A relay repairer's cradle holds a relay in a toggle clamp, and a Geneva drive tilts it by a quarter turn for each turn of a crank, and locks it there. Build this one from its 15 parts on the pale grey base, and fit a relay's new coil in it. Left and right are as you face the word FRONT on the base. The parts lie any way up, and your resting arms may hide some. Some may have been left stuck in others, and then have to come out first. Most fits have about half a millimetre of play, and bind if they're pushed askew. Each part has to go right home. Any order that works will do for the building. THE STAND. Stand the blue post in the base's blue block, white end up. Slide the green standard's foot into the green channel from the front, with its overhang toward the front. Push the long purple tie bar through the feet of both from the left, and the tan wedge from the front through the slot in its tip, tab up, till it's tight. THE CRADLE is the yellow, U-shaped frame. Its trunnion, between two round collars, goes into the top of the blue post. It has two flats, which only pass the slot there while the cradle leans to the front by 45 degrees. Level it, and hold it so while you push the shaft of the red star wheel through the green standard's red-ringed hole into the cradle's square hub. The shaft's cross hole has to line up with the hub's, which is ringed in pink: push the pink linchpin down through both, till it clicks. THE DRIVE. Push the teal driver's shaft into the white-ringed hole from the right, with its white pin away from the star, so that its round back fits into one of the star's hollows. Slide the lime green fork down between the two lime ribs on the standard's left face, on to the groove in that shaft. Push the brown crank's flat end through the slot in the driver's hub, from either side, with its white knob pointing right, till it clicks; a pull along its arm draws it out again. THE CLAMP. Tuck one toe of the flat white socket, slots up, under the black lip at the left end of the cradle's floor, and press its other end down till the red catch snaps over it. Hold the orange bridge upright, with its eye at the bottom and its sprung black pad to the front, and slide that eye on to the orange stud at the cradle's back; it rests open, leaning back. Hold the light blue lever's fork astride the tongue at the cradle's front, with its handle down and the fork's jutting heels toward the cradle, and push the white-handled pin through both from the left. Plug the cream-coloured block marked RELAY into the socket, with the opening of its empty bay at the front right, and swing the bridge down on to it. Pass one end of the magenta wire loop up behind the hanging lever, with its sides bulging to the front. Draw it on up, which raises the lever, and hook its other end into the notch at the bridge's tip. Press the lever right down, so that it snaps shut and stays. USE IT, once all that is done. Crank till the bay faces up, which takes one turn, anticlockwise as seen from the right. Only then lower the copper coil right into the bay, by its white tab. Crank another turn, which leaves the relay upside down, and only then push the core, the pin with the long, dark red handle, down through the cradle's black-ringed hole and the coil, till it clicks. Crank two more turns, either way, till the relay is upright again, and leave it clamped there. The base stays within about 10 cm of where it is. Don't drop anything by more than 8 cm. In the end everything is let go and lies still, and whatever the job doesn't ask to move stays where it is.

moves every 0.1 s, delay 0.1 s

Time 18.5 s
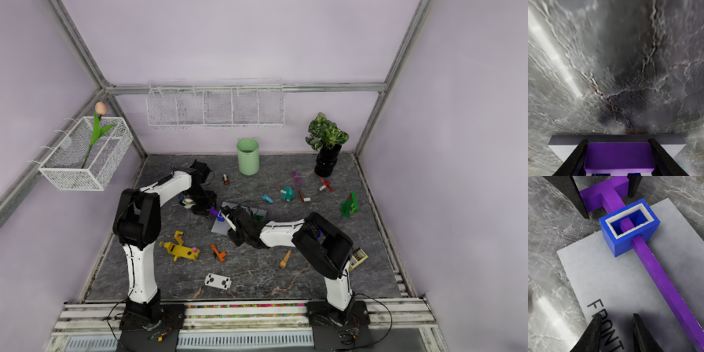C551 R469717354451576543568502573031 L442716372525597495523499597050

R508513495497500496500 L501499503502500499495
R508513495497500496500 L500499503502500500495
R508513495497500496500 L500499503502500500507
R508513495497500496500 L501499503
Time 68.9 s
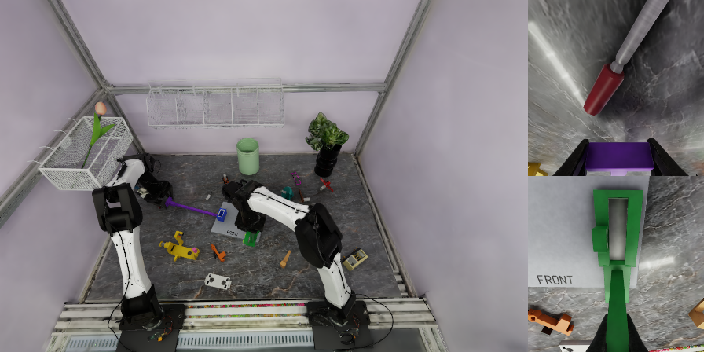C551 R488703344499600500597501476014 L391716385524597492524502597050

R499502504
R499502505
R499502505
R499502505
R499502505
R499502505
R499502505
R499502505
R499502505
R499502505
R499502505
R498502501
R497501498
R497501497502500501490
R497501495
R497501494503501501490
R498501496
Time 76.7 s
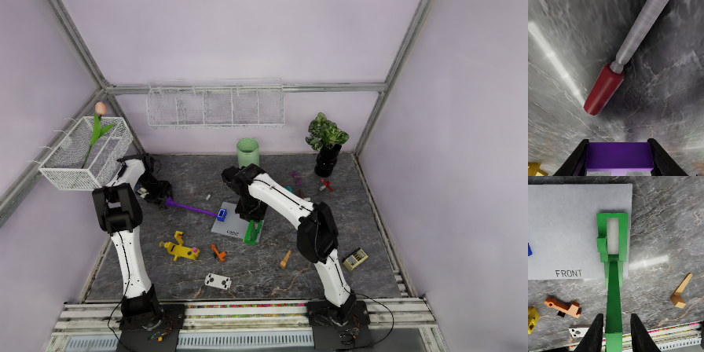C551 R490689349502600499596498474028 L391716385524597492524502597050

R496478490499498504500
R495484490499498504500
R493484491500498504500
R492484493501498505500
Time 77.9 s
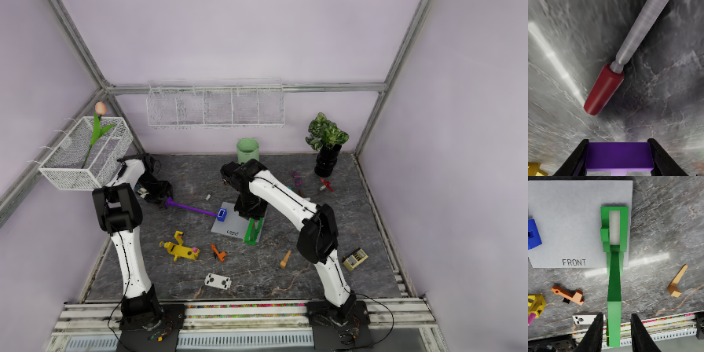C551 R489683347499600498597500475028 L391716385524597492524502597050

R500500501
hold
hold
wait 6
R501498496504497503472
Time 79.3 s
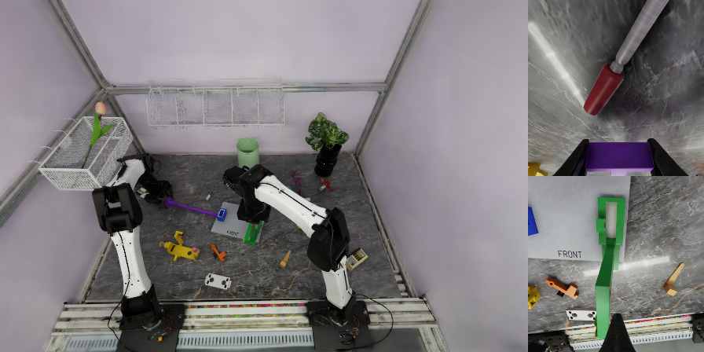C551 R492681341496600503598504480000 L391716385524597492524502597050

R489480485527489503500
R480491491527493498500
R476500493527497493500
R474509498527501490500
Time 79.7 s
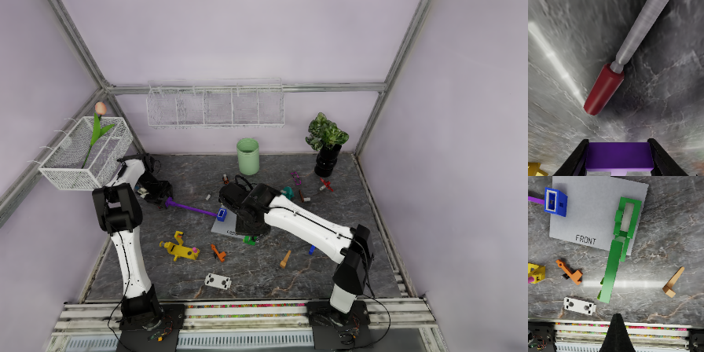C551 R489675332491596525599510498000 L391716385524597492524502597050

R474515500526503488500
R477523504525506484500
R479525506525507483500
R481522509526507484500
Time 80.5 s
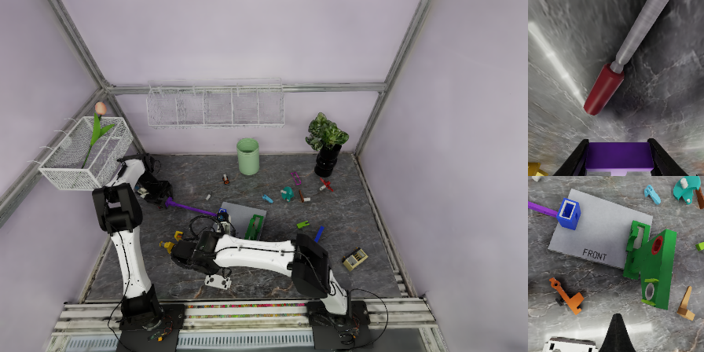C551 R473689328517577562598481497000 L391716385524597492524502597050

R509535515525503482500
R517536518522503483500
R522533519519503484500
R522528518516503487500
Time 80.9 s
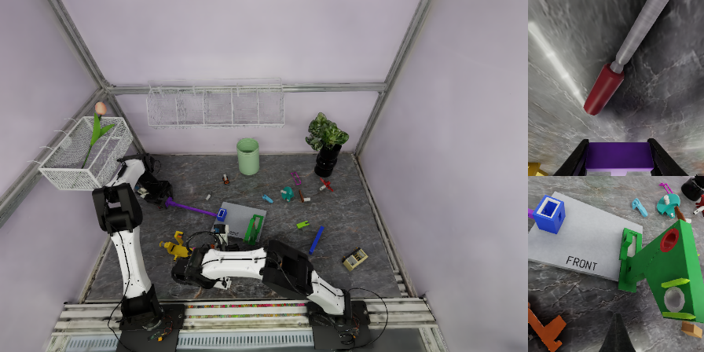C551 R476701330530561574593466490000 L391716385524597492524502597050

R518522517513502490500
R512514514510501494500
R513513514508502494500
R513512513507502494500
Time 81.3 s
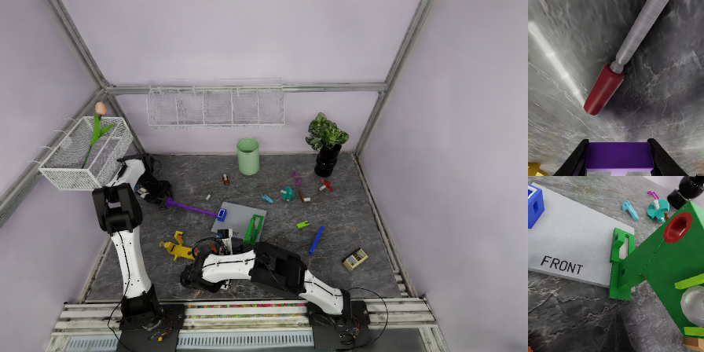C551 R480707333536552578590459485000 L391716385524597492524502597050

R514514512505502493500
R514515511504502493500
R513513510504502493500
R512512509504501494500
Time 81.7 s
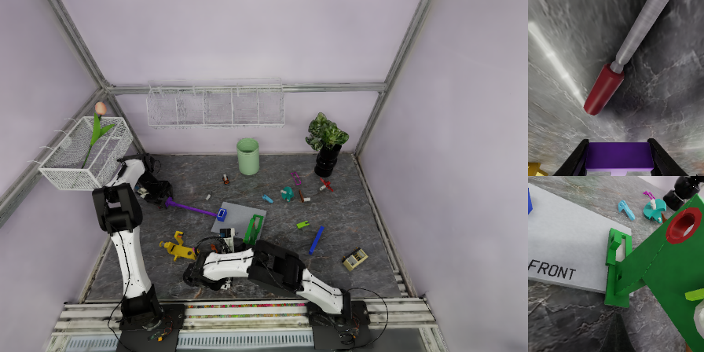C551 R482709335539549578589458482000 L391716385524597492524502597050

R513513509504501493500
R513512509504501493500
R511511508504501494500
R510509507504501494500
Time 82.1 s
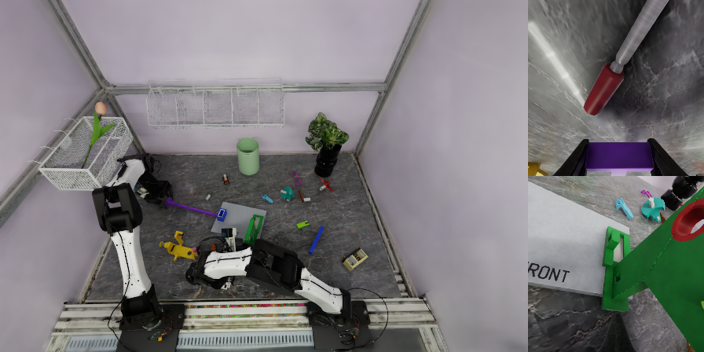C551 R484711336541548577588456481000 L391716385524597492524502597050

R509507506504500495500
R508506505503500495500
R508505505503500495500
R508505505503500495500
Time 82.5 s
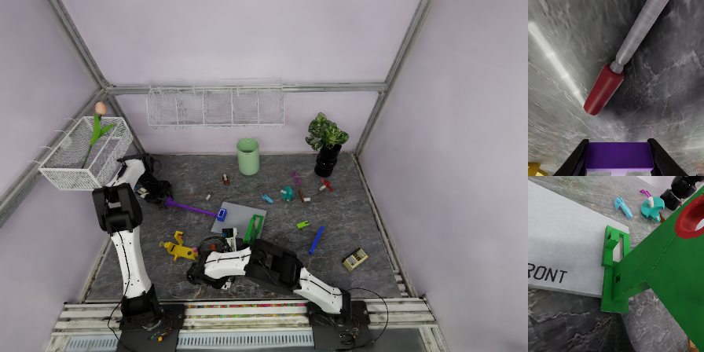C551 R484712337542547578587455480000 L391716385524597492524502597050

R507505504503500496500
R505503503502500497500
R502501501
hold
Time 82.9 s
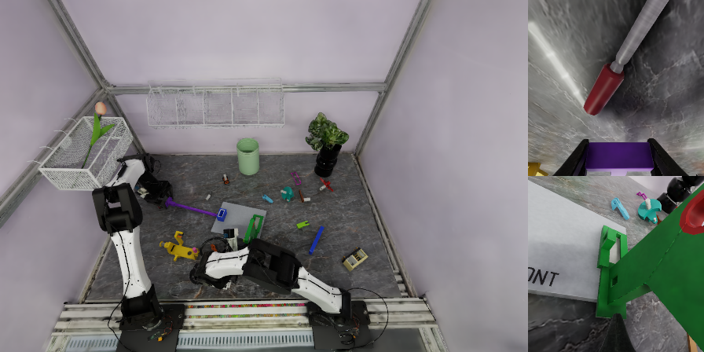C551 R486714338543544579586453479000 L391716385524597492524502597050

hold
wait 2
R501499503
R502498507
R503498510
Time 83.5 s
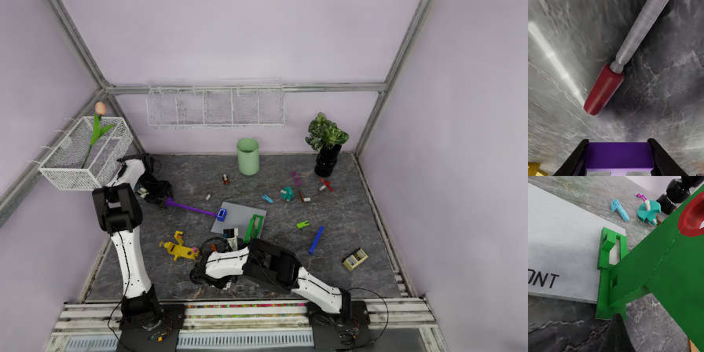C551 R486713338544543579586453479000 L391716385524597492524502597050

R502497512500499499500
R500496511
R498495511
R498495511
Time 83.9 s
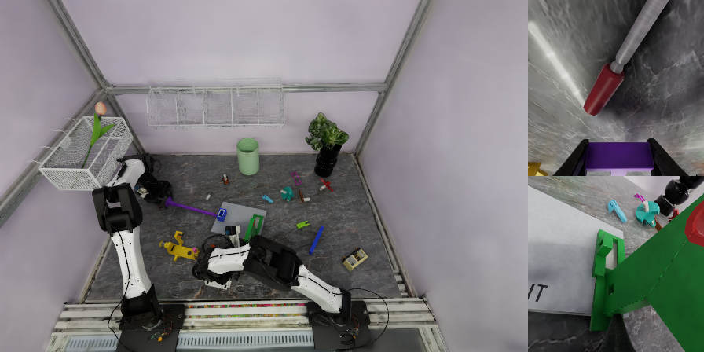C551 R488714341545542578584450478000 L391716385524597492524502597050

R498494512
R497492509
R496491509501499503500
R496491509501499504500
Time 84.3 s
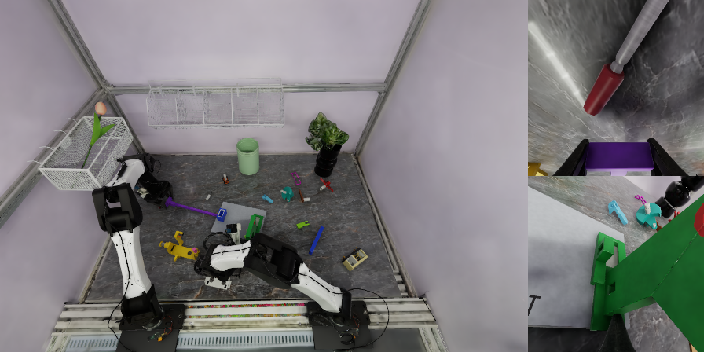C551 R489715344546542578583449479000 L391716385524597492524502597050

R496491508501499504500
R497491509500499504500
R497491509499500504500
R497491507499500505500
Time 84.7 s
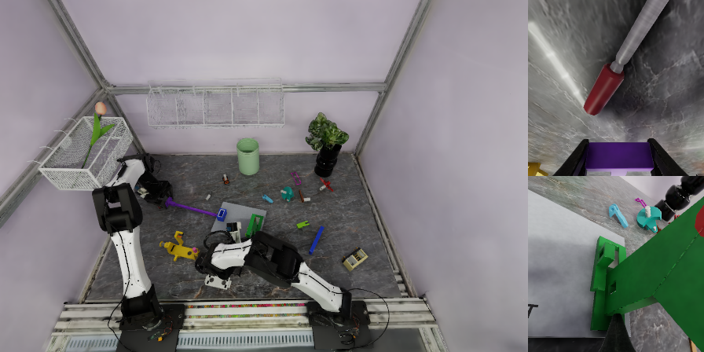C551 R489715346546541579583448479000 L391716385524597492524502597050

R496491505500500505500
R495491503500500505500
R495491502500500505500
R495491502500500505500
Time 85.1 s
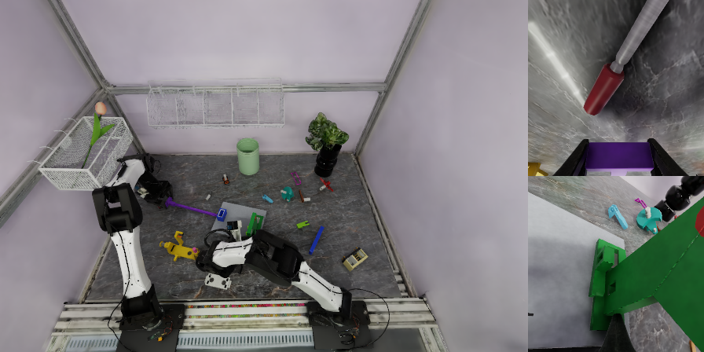C551 R490715347546541579583447479000 L391716385524597492524502597050

R495491502500500505500
R495491501500500505500
R496493501500500504500
R498497500
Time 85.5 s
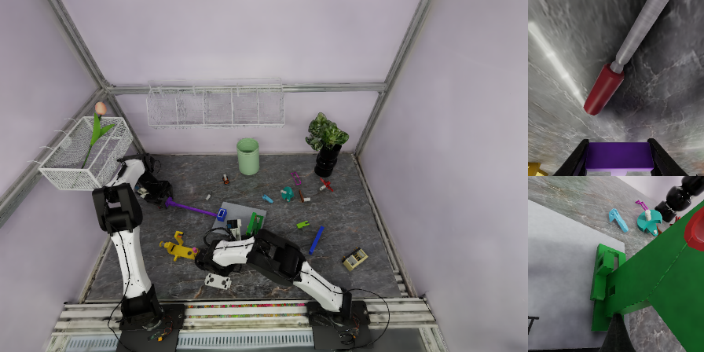C551 R489713347544542579584450479000 L391716385524597492524502597050

hold
R500503499
R500502499
R500502499
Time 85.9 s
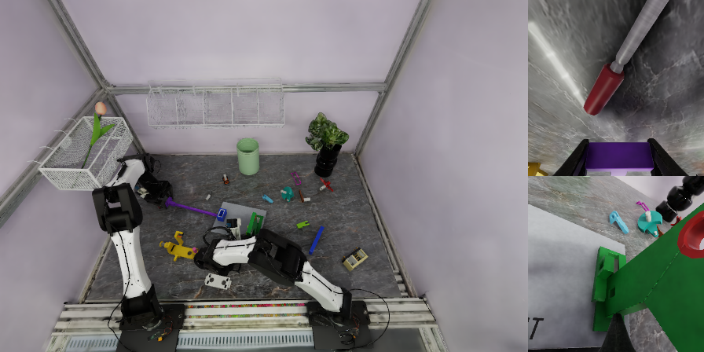C551 R488712347544543579585452479000 L391716385524597492524502597050

hold
hold
R501500504
R501500507
R502500510
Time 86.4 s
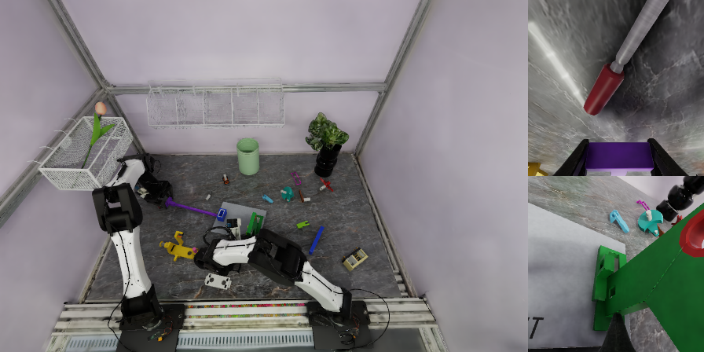C551 R488713348544543579585452479000 L391716385524597492524502597050

R503499511
R503499511
R503498510
R502497510
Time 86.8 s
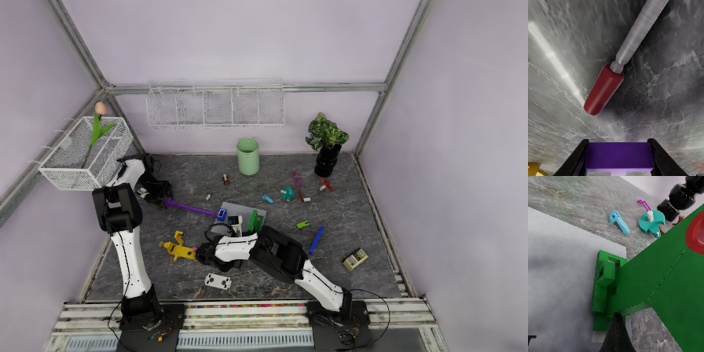C551 R489713351544544578585451479000 L391716385524597492524502597050

R501496510
R502496511
R502496511
R502496511
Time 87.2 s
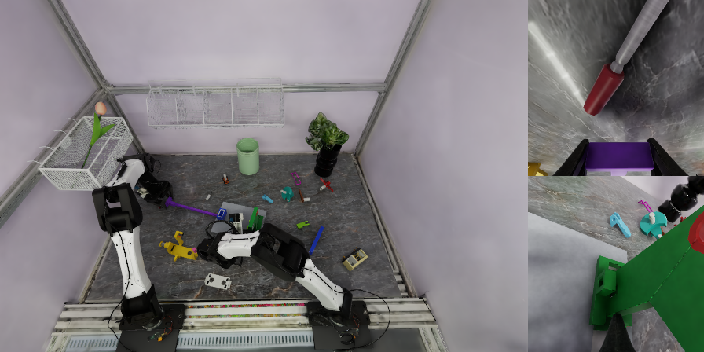C551 R490714353544544578585451480000 L391716385524597492524502597050

R502496510
R501496507
R501496507
R501496507503500501500
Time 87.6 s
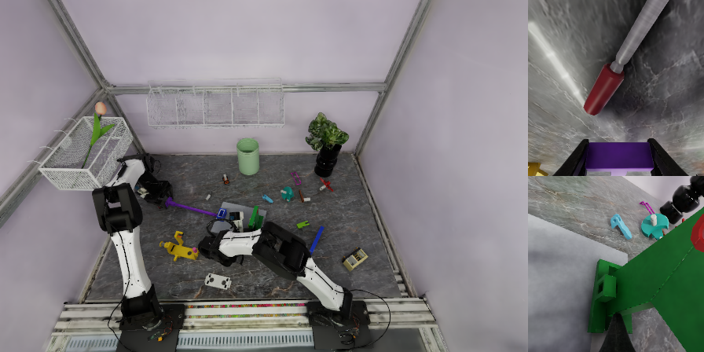C551 R490714354544545578584450481000 L391716385524597492524502597050

R501496507503500501500
R501496507504500502500
R501496507504500502500
R501496506503501501500
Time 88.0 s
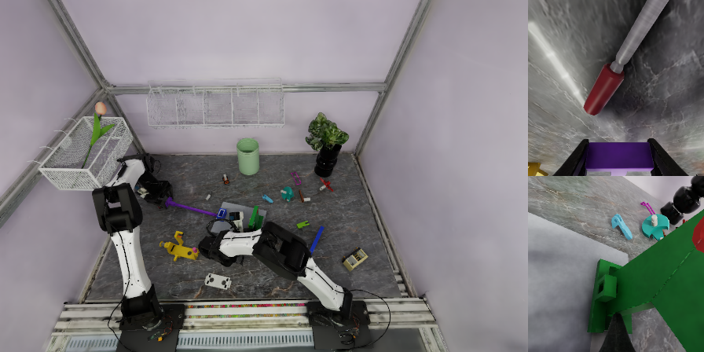C551 R490714354543545578585450482000 L391716385524597492524502597050

R501496506503501501500
R502496506503501500500
R502496506503501500500
R501496506
R501496505
R501496505
R499497496501500499532
R497499487499500499532
R498495476498500501521
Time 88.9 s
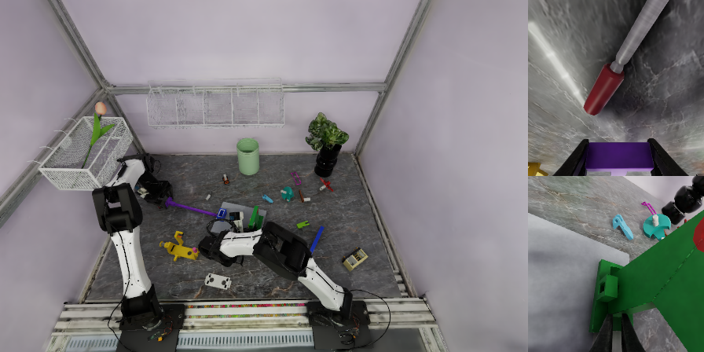C551 R491713354544544578584449482020 L391716385524597492524502597050

R490495468498500508500
R499489460496502511500
R508485453492503512500
R520485449488505512500
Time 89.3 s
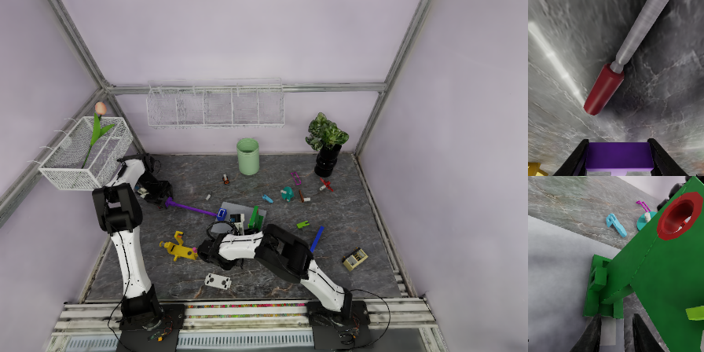C551 R491710349542546578587455480031 L391716385524597492524502597050

R530488453483508510500
R536492456479509508500
R531498463480507505500
R534501467477508504500
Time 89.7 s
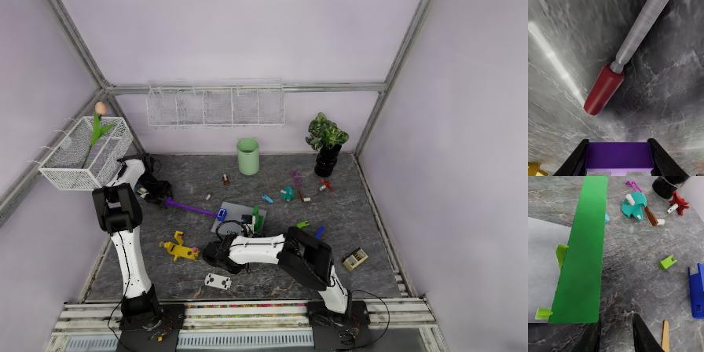C551 R498703340539559571592467477031 L391716385524597492524502597050

R537503470474508504500
R541504474471508505500
R540503475469506506500
R533505478469504508500
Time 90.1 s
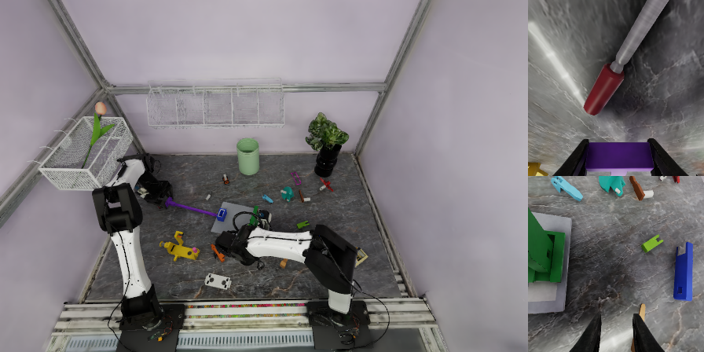C551 R509700337538574555592473472031 L391716385524597492524502597050

R528508480468502509500
R524510483469500511500
R521511486469499513500
R517511488470499515500
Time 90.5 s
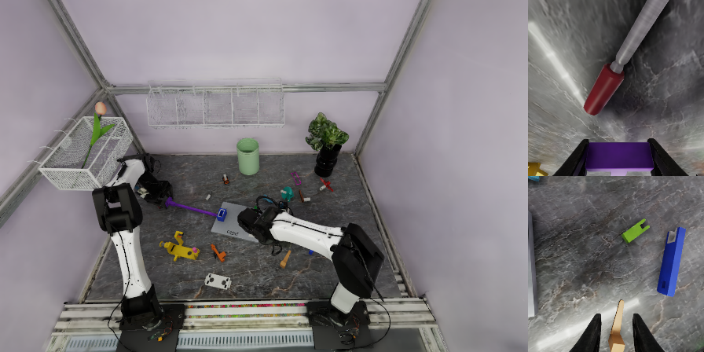C551 R521698338533588535592478469031 L391716385524597492524502597050

R512510491472498517500
R509509492472498519500
R506506494473498520500
R502505497475499522500
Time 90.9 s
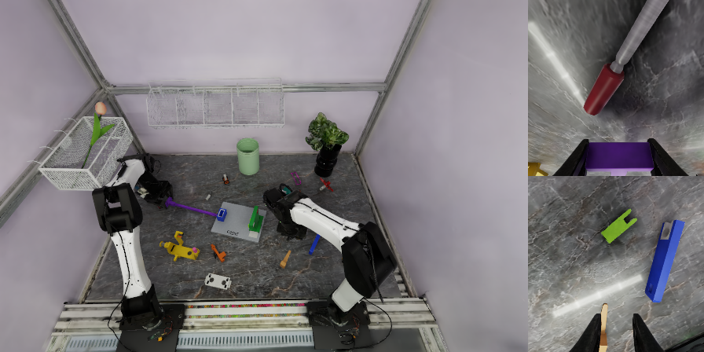C551 R531700341521597513592485465031 L391716385524597492524502597050

R499507498475499523500
R499512497474500523500
R499513497474501524500
R500511496474503524500
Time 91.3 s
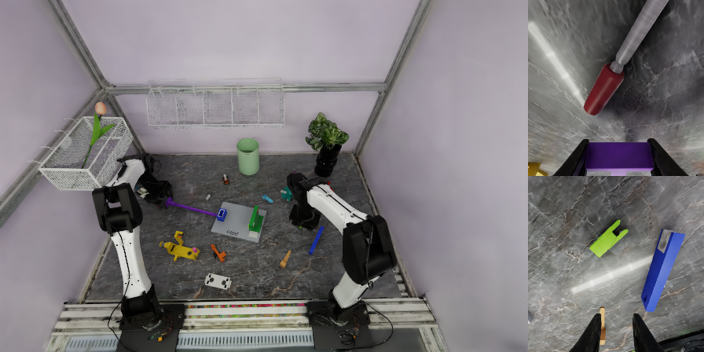C551 R538701347503600496591496459031 L391716385524597492524502597050

R501509494475504524500
R504508488475503521500
R505507482476502518500
R503505479477501516500
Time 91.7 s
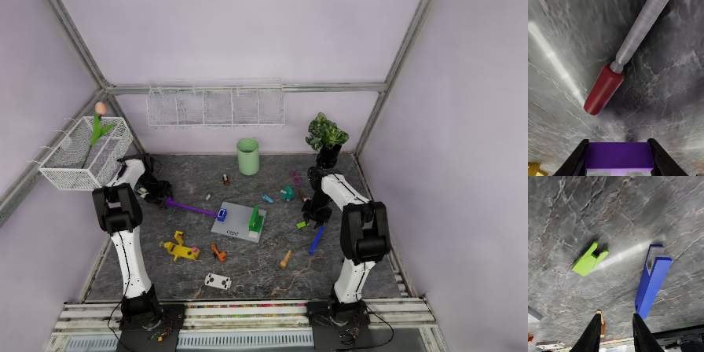C551 R546704351486597480587502451031 L391716385524597492524502597050

R494501480482500513500
R492500481484499511500
R491499482486499509500
R492500483486499508500
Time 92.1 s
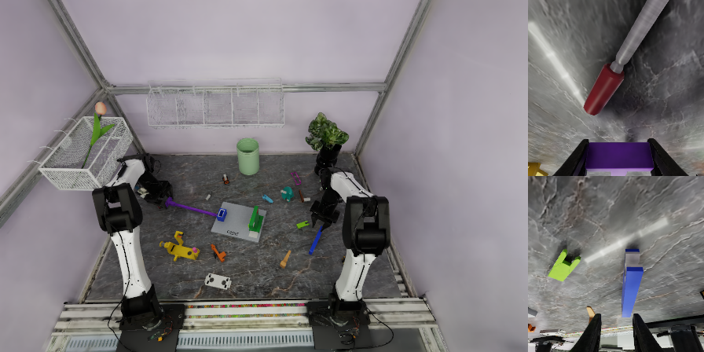C551 R552706349480594471585502448031 L391716385524597492524502597050

R492501483487500508500
R492501483487500507500
R491500484488499507500
R491501484487499507500
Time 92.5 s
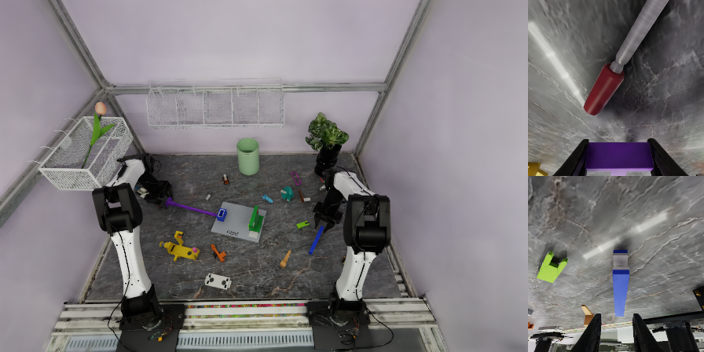C551 R555706347479592467585501447031 L391716385524597492524502597050

R492501485488499506500
R490500486489499506500
R487498487490499506500
R486498487490499506500
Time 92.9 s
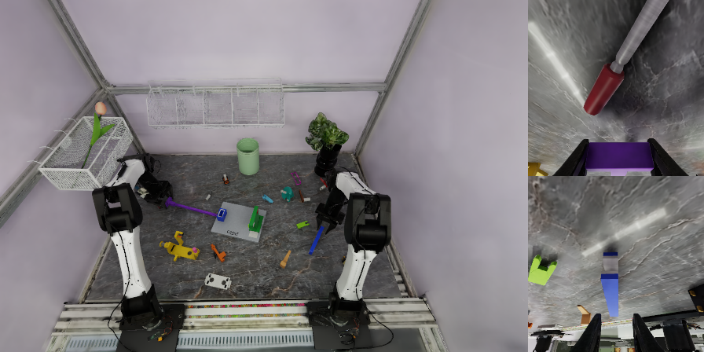C551 R556707347478591465584500446031 L391716385524597492524502597050

R485498488490499506500
R485498488490499506500
R485499488491499506500
R487499489492499505500
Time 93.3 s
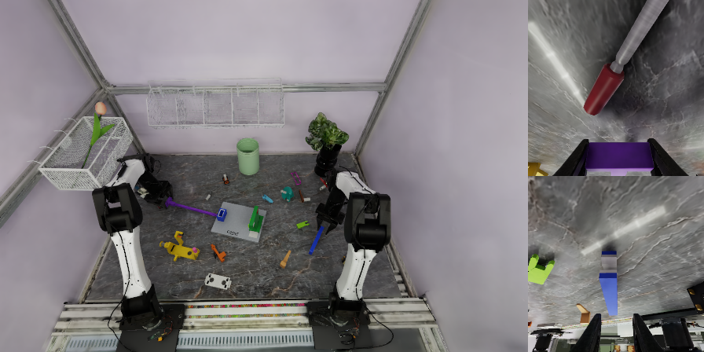C551 R556707346477590463584499447031 L391716385524597492524502597050

R489497491494500504500
R491497494496500503500
R494498497
R497499500
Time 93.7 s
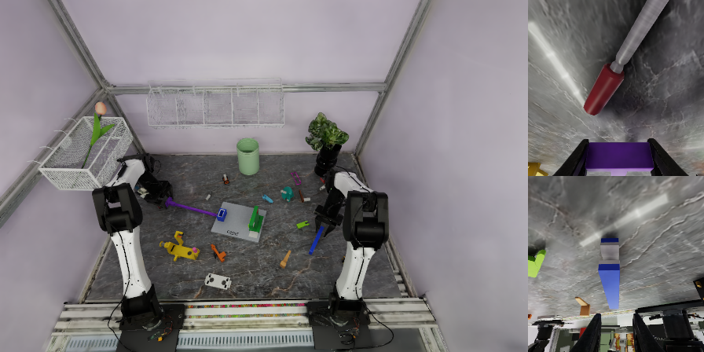C551 R554706343474587457585499447031 L391716385524597492524502597050

hold
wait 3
R497508499502500500500
R493514497
R491519496503500501500
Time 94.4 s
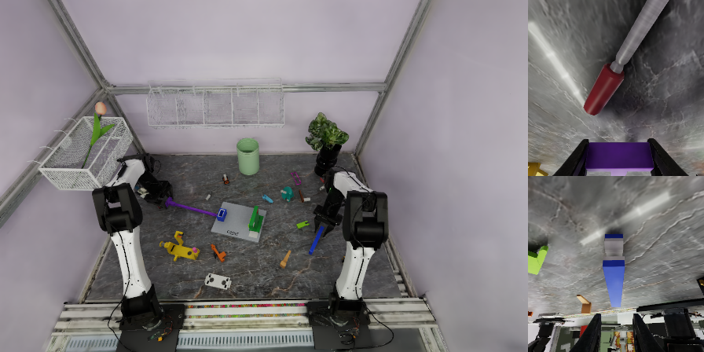C551 R553707343474586457585499447031 L391716385524597492524502597050

R494515498504500501500
R496513501504501500500
R497511501505502500500
R497510499504502499500
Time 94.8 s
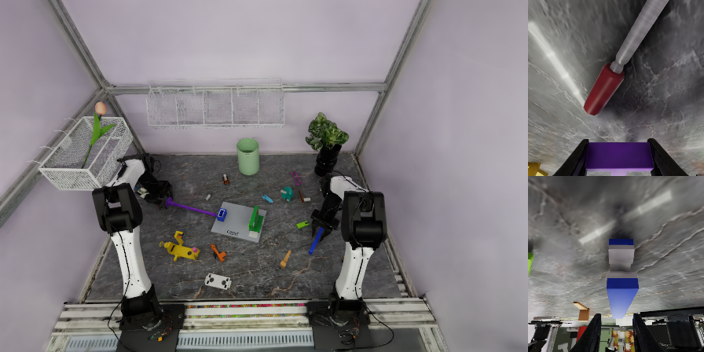C551 R551711341473586456586500448031 L391716385524597492524502597050

R497510498503501499500
R498506501504501499500
R499506501504501499500
R499506499503502499500
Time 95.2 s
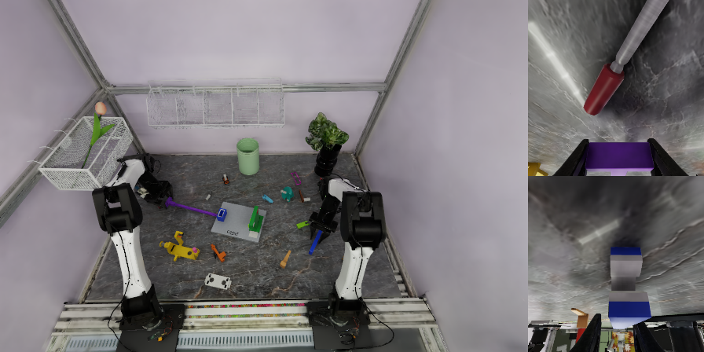C551 R550714340474586456586500449031 L391716385524597492524502597050

R499505498
R500503499
R500502501503501500500
R500500502503501500500
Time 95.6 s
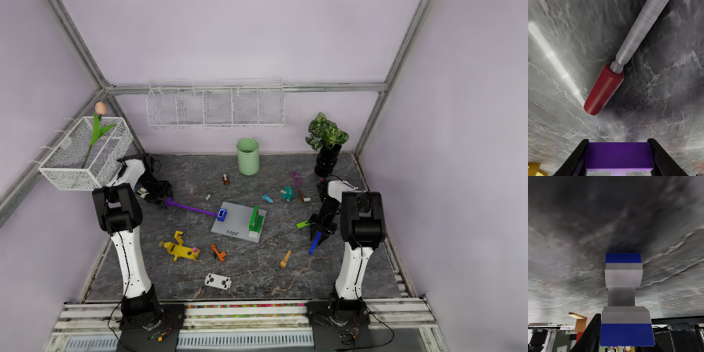C551 R550715339474586456586500448031 L391716385524597492524502597050

R500500502503501500500
R500500502503501500500
R500500502503501500468
R501499501503501499468
R500499501502501499487
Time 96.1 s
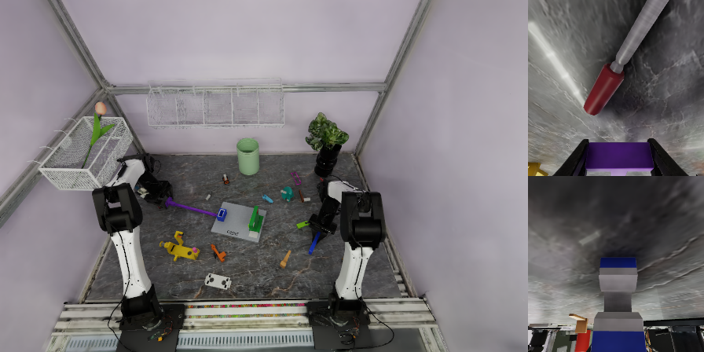C551 R550716339473586457585500448013 L391716385524597492524502597050

R501499502502501499488
R501499501501501500488
hold
hold
